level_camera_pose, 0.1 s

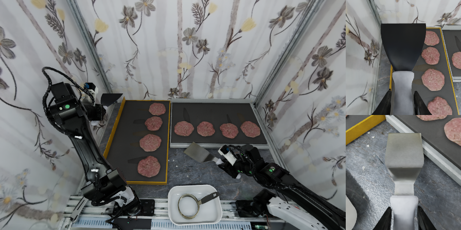R 253 755 314, -52 74 43, 68 5 73, 34. L -329 491 448, 2 71 70, 100 -1 -3, 31. Camera 867, 0 76 65, 100 1 0
R563689328448574543568505573034 L418623362502571570600499497031

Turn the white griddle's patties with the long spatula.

R564685334456572554578500563000 L418623362502571570600499497000
